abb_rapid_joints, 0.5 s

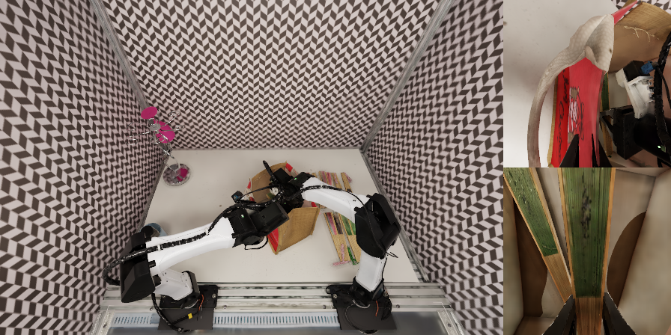R joints 40 108 83 -56 2 5, 299 -62 78, 12 6 -99, 57 -82 2, 24. L joints -65 80 66 -47 -36 -94, 233 50 193, 69 -10 -71, 42 -74 52, 12. Camera -114 70 872, 64 1 -77, 0 -100 -1
T_ROB_R: MoveAbsJ [39.8,108.1,83.0,-56.5,2.0,4.7], vmax, fine, tool0;
T_ROB_R: g_MoveTo 24.3;
T_ROB_L: MoveAbsJ [-64.9,79.7,66.0,-46.6,-36.3,-93.8], vmax, fine, tool0;
T_ROB_L: g_MoveTo 11.6;

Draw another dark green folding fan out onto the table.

T_ROB_R: MoveAbsJ [41.2,97.4,87.3,-56.5,0.8,12.7], vmax, fine, tool0;
T_ROB_R: g_MoveTo 0.0;
T_ROB_L: MoveAbsJ [-64.9,79.7,66.0,-46.6,-36.4,-93.7], vmax, fine, tool0;
T_ROB_L: g_MoveTo 0.0;
